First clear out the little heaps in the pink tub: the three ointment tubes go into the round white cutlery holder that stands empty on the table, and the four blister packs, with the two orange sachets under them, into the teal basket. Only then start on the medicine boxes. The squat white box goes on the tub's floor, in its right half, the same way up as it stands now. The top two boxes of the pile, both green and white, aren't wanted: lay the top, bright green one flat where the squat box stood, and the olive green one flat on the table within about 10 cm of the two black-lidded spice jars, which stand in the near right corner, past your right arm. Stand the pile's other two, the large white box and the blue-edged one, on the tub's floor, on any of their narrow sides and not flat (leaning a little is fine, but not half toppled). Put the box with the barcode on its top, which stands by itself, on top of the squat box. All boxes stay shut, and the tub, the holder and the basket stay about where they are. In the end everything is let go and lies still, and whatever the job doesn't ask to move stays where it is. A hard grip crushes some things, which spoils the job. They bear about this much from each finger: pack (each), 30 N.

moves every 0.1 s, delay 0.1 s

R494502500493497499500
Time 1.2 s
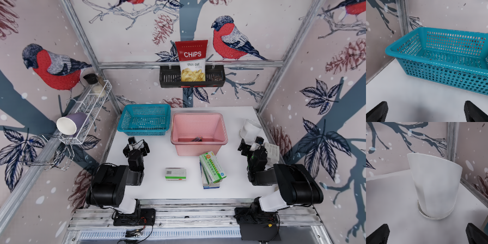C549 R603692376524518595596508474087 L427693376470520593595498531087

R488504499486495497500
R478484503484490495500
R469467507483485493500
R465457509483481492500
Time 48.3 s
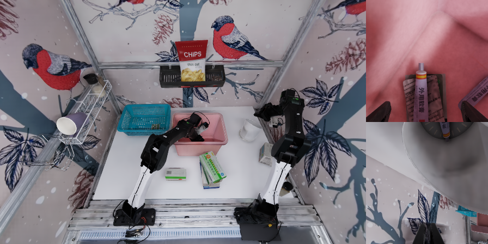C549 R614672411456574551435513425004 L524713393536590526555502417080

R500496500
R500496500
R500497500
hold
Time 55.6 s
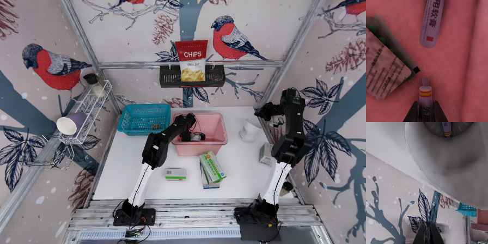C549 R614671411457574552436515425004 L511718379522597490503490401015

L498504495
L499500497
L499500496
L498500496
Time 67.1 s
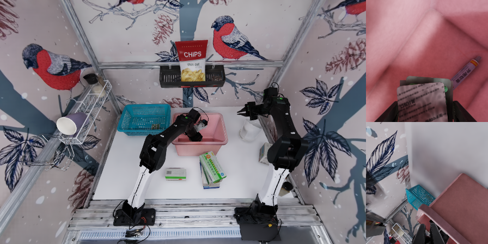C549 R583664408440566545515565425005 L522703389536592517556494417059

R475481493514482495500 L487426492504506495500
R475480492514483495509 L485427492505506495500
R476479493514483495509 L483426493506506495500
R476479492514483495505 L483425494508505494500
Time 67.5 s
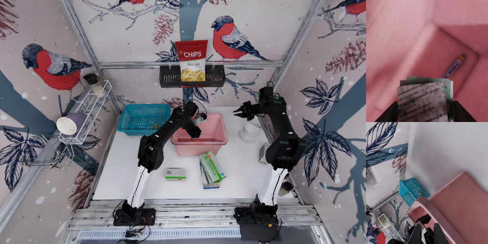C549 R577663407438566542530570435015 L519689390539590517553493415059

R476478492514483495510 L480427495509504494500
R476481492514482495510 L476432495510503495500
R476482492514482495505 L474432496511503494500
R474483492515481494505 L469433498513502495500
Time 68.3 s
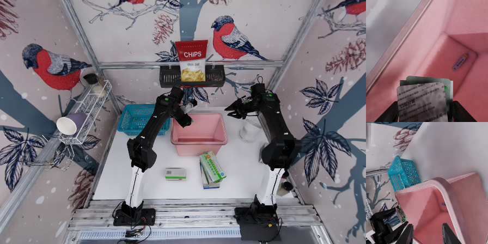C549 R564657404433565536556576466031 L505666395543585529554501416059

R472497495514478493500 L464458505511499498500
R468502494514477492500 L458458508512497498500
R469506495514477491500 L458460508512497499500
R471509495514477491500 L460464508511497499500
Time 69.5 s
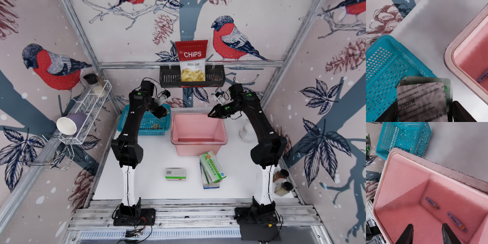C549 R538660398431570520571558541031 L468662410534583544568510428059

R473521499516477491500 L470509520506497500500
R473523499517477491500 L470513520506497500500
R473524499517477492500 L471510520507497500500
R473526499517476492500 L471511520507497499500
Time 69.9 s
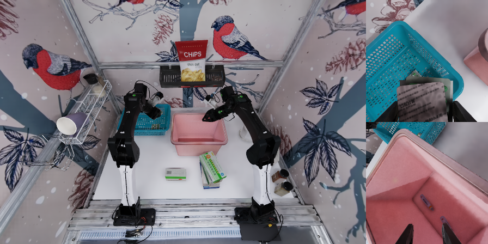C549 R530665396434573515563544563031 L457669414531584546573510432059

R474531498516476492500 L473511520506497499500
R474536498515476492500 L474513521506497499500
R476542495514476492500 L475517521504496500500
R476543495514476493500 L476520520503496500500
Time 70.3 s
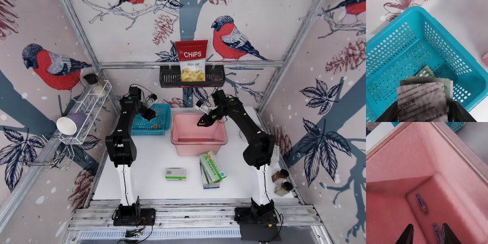C549 R522673393436576511549529582031 L447677419528583548577510438059

R478545494512477494500 L477521521502495499500
R479544495512478495500 L477521520501495499500
R482545493510479496500 L477521521501494499500
R484547492509481496500 L477517523501494500500
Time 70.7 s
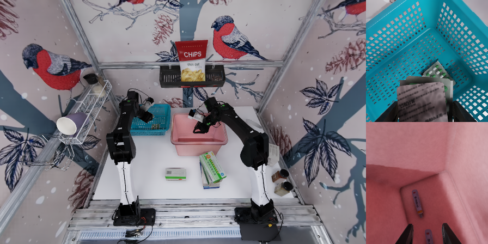C549 R516685390440580505531517594031 L440690423526585546581507441059

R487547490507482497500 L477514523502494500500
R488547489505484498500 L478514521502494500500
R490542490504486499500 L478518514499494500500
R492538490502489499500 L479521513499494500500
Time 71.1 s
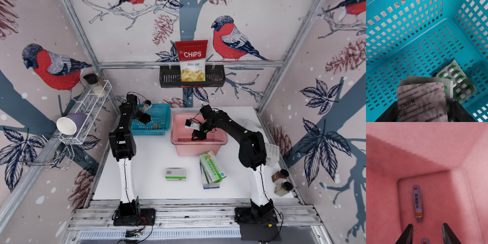C549 R514698385443582500516511598031 L434700429524586544584504446059

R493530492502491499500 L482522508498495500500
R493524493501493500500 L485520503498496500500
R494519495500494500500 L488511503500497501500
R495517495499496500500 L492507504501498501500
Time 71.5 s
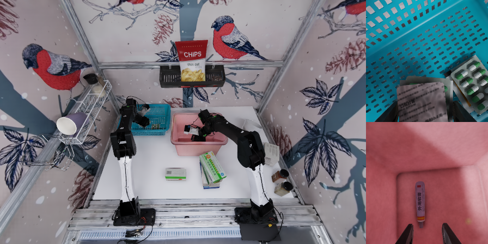C549 R513705383444583497508509599031 L429711430523589540586500449059

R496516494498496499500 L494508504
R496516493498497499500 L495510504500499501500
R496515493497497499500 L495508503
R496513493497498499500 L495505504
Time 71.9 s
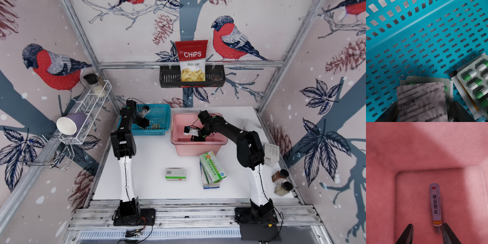C549 R512707383444583497506508600031 L429716430523589539586500450059

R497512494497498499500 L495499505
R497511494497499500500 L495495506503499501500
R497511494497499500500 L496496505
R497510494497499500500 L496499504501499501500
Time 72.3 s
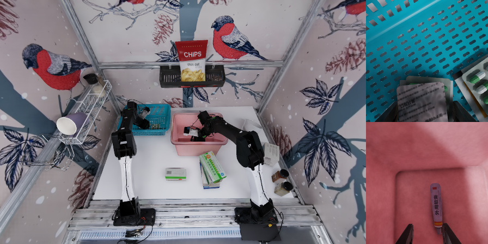C549 R512708382444583496505508600031 L429719430523590538586499450059

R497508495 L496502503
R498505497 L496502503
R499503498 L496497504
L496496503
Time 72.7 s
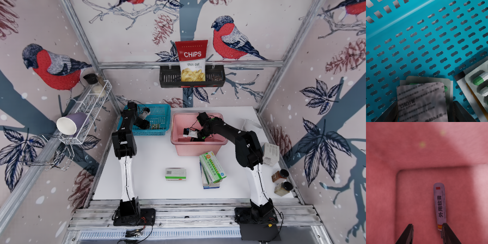C549 R512710381445583495505510599031 L429720430523590538586499450059

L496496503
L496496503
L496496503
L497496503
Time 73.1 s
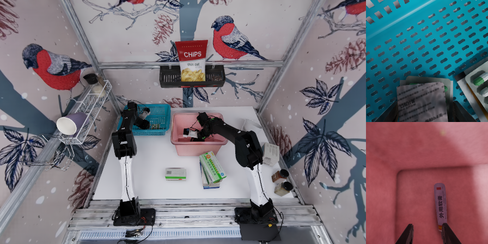C549 R512710381444583494504510599031 L429720430523590538586499450059

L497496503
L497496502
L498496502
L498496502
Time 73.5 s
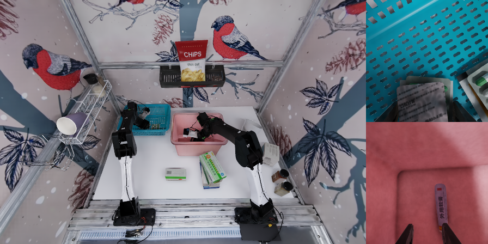C549 R512710381444583494504510599031 L428720431522590538587500450059

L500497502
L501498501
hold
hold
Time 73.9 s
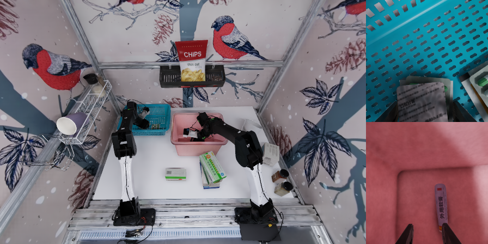C549 R512710381444583494504510599031 L428719431522589539587500451059

R501500507506499500500 L501500499499501500518
R501500513512499500500 L501500499499501500518
R503500516516499500500 L501500499499501500511
R504495518518499500500 L502502496
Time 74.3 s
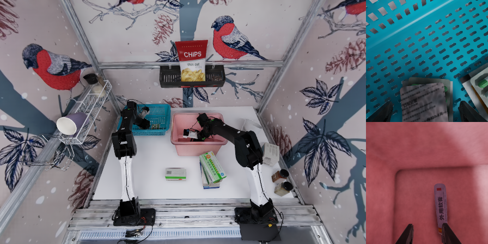C549 R512713381444583495503508600031 L427719432522589540587501451076

R505491518518499500500 L501495493
R505485518518498500500 L500486490
R503486517515498501500 L499475488
R502492515510498501500 L499464487
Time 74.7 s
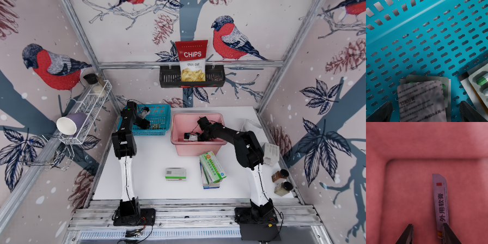C549 R513718382444583500501500600031 L428720431522590538587499451077

R502497513507498501500 L503449485502500500500
R503502511504499500500 L507436484503499500500
R503503510503499500500 L508440487504499500500
R501506508 L511441487504499500500
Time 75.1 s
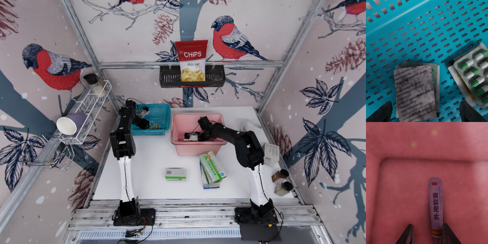C549 R513718384443582503499496600031 L428712426522591536587498451077

R500507508 L513448483
R500504508 L513459482
R500502508503500500500 L515459483
R500503507503500500500 L514459485
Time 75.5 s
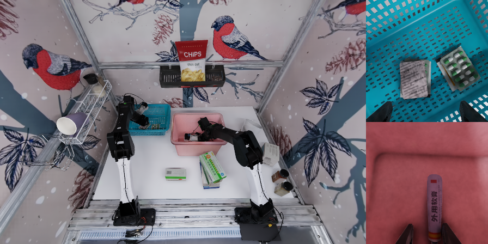C549 R513720384443582502498496600031 L430701423522590537588498452077

R501504506 L513460486
R502505505 L511460487
R502505504 L510460491504499500500
R503505503 L508459494505499501500
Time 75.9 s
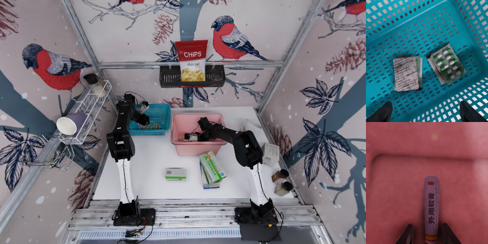C549 R512720385442582503498495600031 L432696420523591535588497452077

R503505503 L508460496506499501500
R503505502 L508462497506500501500
R504505502 L507464496506500501500
R504505502 L507463497506500501500
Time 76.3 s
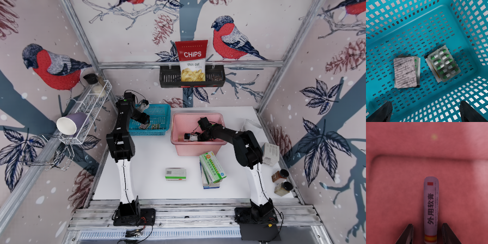C549 R512720385442582504498494600031 L433693419522591536588497453077

R504505502 L506464497506500501500
R503505502 L506466498506500501500
R504505501 L506470497505500501500
R503505501 L505472497505500501500
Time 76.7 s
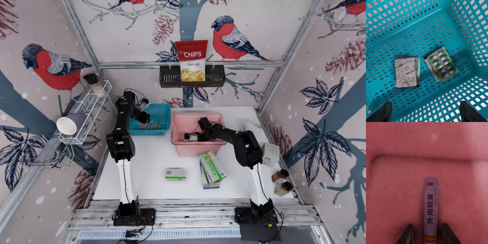C549 R512720385442581504498494600031 L434690419522590536588497453077

R503504501 L505472498505500501500
R503504501 L505472498506500501500
R503504501 L505475499505500500500
R502504500 L503482499504500500500
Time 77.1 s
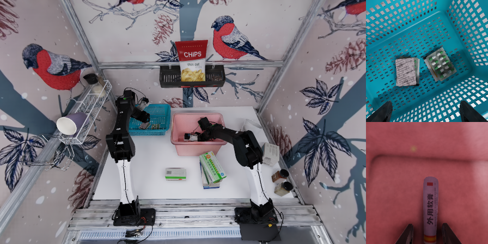C549 R512720385442581504498494600031 L435686419522590538588499453077

R502504500 L501496500
R503504501 L499506500
R503504501 L499509500
R502504501 L499509500
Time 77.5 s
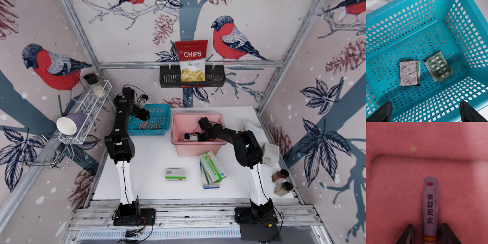C549 R512720385442581504498494600031 L435681419521588542588501453077

R502504500 L499509500
R503504501 L500507501
R503504501 L499505502
R502504500 L499503502
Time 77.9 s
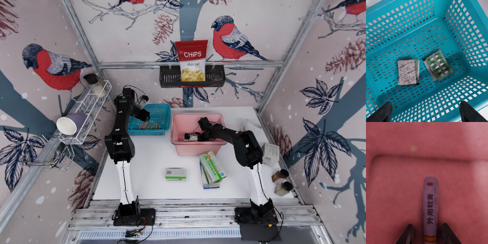C549 R512720385442581504498494600031 L435682418522589541588500453077

R503504501 L499504502
R503504501 L500504502
R502504501 L500504501
R503504500 L501503501
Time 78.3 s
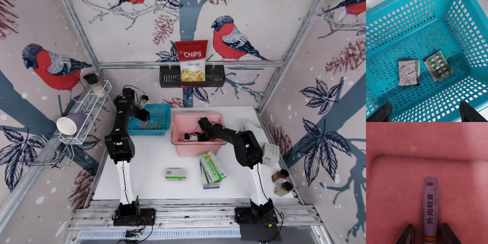C549 R512720385442581504498494600031 L435682419521589541588501453077

R503504501 L500503501
R502504501 L501504500
R502504501 L500503500
R503504500 L501502500
R502504501
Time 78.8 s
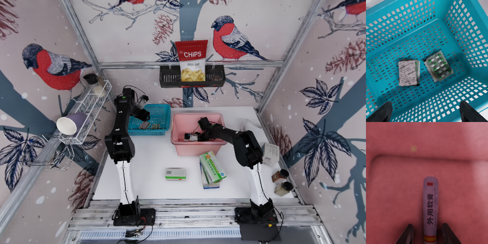C549 R512720385442581504498494600031 L435683419522589541588501453077

R502504500
R502503501
R503504501
R503503501500501498495
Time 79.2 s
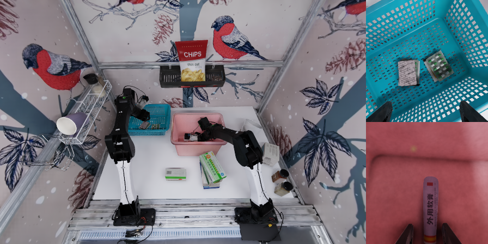C549 R512720385442581504498494600031 L435683419522589541588500453077

R503503500499501498495
R503502500500501498494
R503502500499501498494
R503501500499501498494
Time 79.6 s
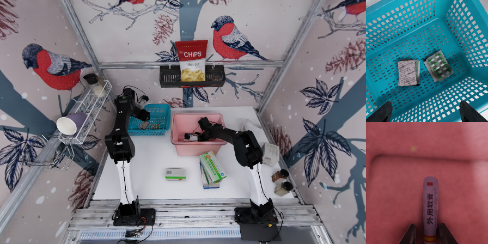C549 R512720385442581504498494600024 L435683419522589541588500453077

R502500500499501498494
R502499500499501498494
R502499500499501498494
R503492500500502498494
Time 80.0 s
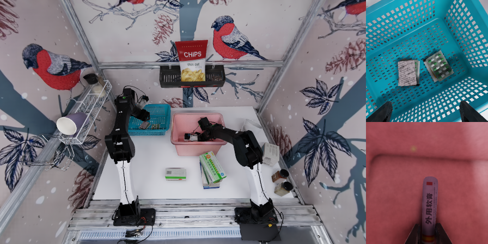C549 R512720385442581504498494600016 L435683419522589541588500453077

R503485499500503497494
R506476497499505496495
R508466495498506495495
R514447495493512493507
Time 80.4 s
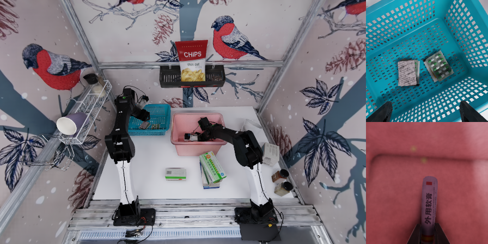C549 R513720385442582504498494600013 L435683419522589541588500453077

R519429494488517492500
R518412498487521495500
R511421498492516500500
R510417496492517503500
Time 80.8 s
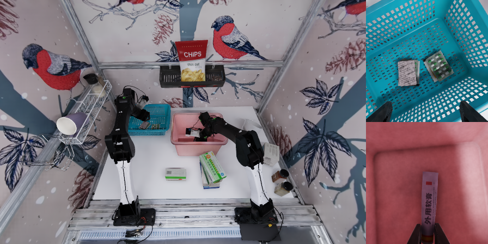C549 R519711387453588503513504599013 L435683419522589541588500453077

R510418492490519505500
R505430493493515506500
R506427494493517508500
R507428491491519510500
